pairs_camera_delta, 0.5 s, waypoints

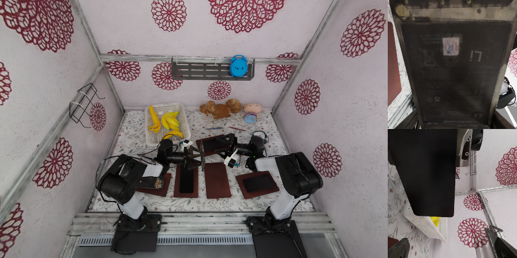R 124 83 822, -98 -17 12, 5 -74 -67, 91. L 35 148 793, 99 6 8, 10 -74 -66, 73. Camera 876, 2 -64 -77

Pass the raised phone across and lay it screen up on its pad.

R: position x=-17 y=+7 z=-8 rotation rx=+7.8 ry=-1.5 rz=-4.5 grip=+1 | L: position x=+18 y=-10 z=-23 rotation rx=+7.1 ry=+5.0 rz=-1.8 grip=-41
